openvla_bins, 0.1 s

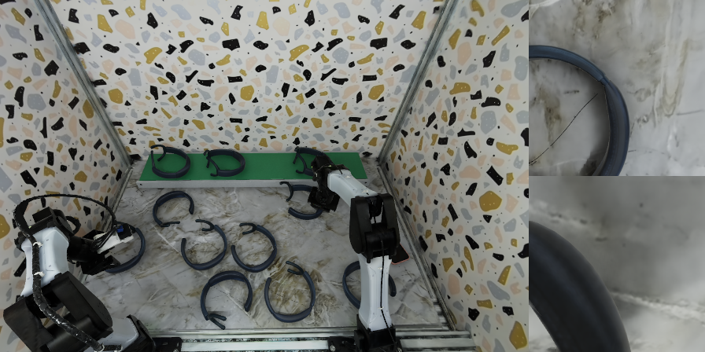R 215 125 1017, 6 54 84, 92 31 -26, 20. L -450 236 793, 20 40 89, 53 72 -45, 53. Camera 876, 0 -68 -74

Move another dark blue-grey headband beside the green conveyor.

128 131 130 128 128 128 0 125 142 145 127 128 127 147
